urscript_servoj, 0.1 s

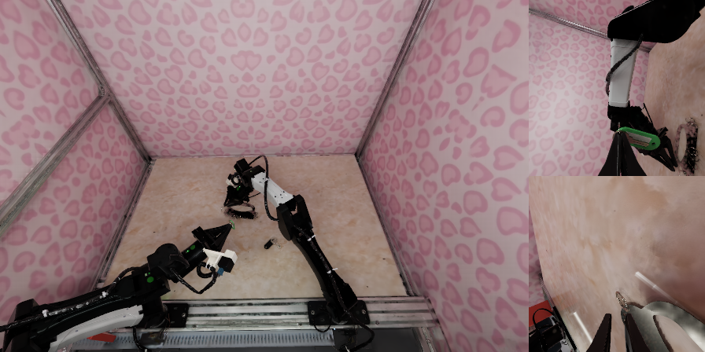R joints 33 156 144 -60 -40 22, 421 105 36, -16 68 -72, 25 -68 -69, 12. L joints -61 42 22 21 -15 73, 191 52 264, 70 -72 -1, -22 -20 -95, 1. Camera -118 -65 885, 64 0 -77, -1 -100 -1
servoj([0.5816, 2.7203, 2.5145, -1.0430, -0.7061, 0.3799]) # right
rq_move(220) # right
servoj([-1.0574, 0.7407, 0.3868, 0.3578, -0.2585, 1.2810]) # left
rq_move(251) # left

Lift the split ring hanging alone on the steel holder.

servoj([0.5825, 2.7236, 2.4973, -1.0377, -0.7179, 0.3773]) # right
rq_move(255) # left
